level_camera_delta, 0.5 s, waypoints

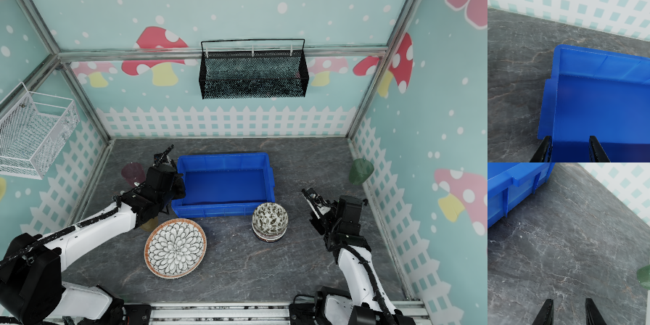R 246 762 434, -15 58 80, 78 -43 46, 29. L -231 722 507, 5 61 79, 98 -18 7, 29. Camera 884, 0 77 64, 100 0 0

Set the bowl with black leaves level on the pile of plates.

R493477434457451457499 L651484434441508483499
